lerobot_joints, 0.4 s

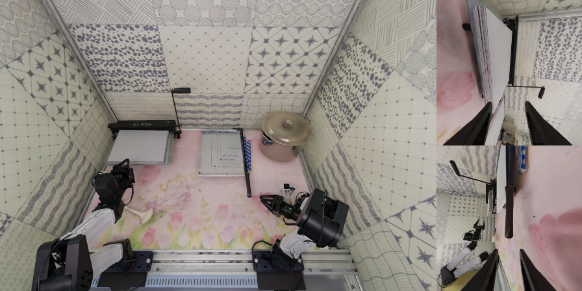R joints -36 92 26 -31 -74 -17, 235 -273 63, 55 79 -27, -1 -32 -95, 36. L joints 11 64 19 32 6 -87, 351 351 166, 97 6 -23, 23 1 97, 55. Camera -121 -52 888, 64 -1 -77, 0 -100 1
{"right_j1.pos": -36.3, "right_j2.pos": 91.9, "right_j3.pos": 26.4, "right_j4.pos": -31.1, "right_j5.pos": -74.4, "right_j6.pos": -17.2, "right_grip.pos": 39, "left_j1.pos": 10.5, "left_j2.pos": 63.9, "left_j3.pos": 18.8, "left_j4.pos": 32.1, "left_j5.pos": 6.0, "left_j6.pos": -86.7, "left_grip.pos": 59}

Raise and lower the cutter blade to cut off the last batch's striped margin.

{"right_j1.pos": -36.3, "right_j2.pos": 91.9, "right_j3.pos": 26.4, "right_j4.pos": -31.1, "right_j5.pos": -74.4, "right_j6.pos": -17.2, "right_grip.pos": 40, "left_j1.pos": 10.5, "left_j2.pos": 63.6, "left_j3.pos": 19.0, "left_j4.pos": 32.5, "left_j5.pos": 5.7, "left_j6.pos": -86.6, "left_grip.pos": 60}
